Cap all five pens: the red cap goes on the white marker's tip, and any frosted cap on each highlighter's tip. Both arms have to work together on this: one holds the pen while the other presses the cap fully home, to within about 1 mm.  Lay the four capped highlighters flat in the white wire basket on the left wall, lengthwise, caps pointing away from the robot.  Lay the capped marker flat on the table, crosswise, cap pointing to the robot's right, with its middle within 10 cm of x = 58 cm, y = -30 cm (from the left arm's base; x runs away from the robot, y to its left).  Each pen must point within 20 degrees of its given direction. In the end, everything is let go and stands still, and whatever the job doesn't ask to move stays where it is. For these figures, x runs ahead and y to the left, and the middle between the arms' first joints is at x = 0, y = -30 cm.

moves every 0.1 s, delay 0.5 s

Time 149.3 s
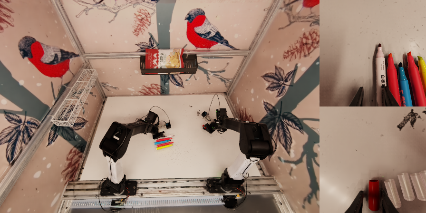C550 R583720377471587539580500559028 L505716361560579511515503401028

R500502498 L491518489494500505500
R500502498 L491518489494500505500
R500502498 L491518489494500505500
R500502498 L491518489494500505500
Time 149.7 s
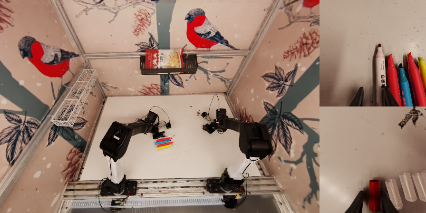C550 R583720377471588539580500559028 L506716361561579511515503401028

R500502498 L491518489494500505500
R500502498 L491518489494500505500
R500502498 L491518489494500505500
R500502498 L491518489494500505500
R500502498 L491516490494500505500
R500502498 L491515490494500505500
R499502498 L491516491494500505500
R499502498 L491518491494500505500
R500502498 L491518491494500505500
R500502498 L491518491494499505500
R500502498 L490518490494499505500
R499502498 L490518490494499505500
R500502498 L490518490495500505500
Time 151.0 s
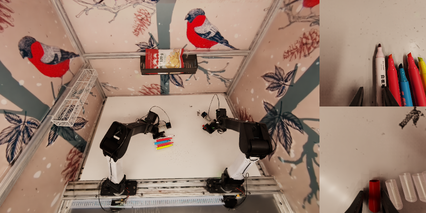C550 R583720377471588539580500560028 L506716361561579511515503401028

R500502498 L490518490495500505500
R500502498 L490518490494499505500
R499502498 L490518490494499505500
R499502498 L495508495498499503500
R500502498 L500497500502500502500
R500502498 L497494497
R500502498 L494492494
R500502498 L493492495
R500502498 L493492494
R499502498 L495494494
R499502498 L495495493
R500502498 L495495494
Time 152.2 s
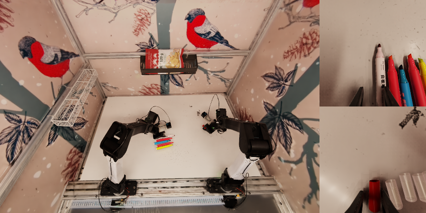C550 R583720377471588539580500560028 L506716361560579512515503401028

R500502498 L495495493
R500502498 L496495495
R500502498 L498497497
R500502498
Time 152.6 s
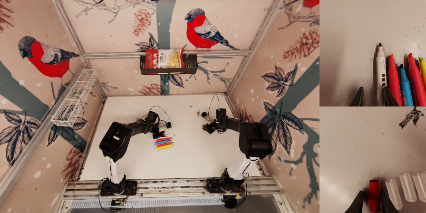C550 R583720377471588539580500560028 L506715361560579512515504401028

R499502498
R499502498
R500502498
R500502498
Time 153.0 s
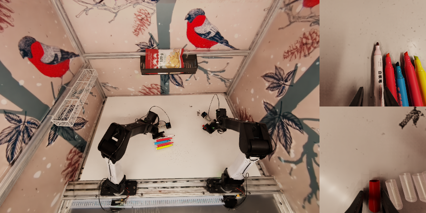C550 R583720377471588539580500560028 L505714360559579512515504401028

R500502498
R499502498 L499504500499499500500
R500502498 L499508499498499501500
R500502498 L499511498497500501500
R500502498 L499513498497500501500
R499502498 L499515498496500501500
R500502498 L499517497495500502500
R500502498 L500518497495500502500
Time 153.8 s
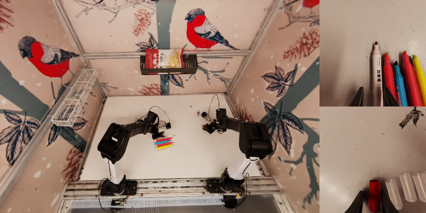C550 R583720377471588539580500560028 L505714359559580512514504401028

R500502498 L500516497496500502500
R499502498 L500514498496500501500
R499502498 L499513498497500501500
R500502498 L499514498496500501500
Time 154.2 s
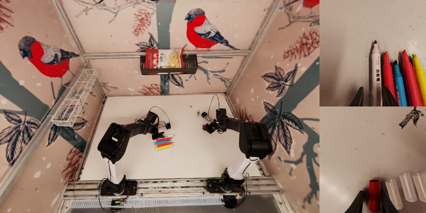C550 R583720377471588539580500560028 L504715359559580511514503401028

R500502498 L500514498496500501500
R500502498 L500513498496500501500
R500502498 L501511498497500501500
R500502498 L501509498
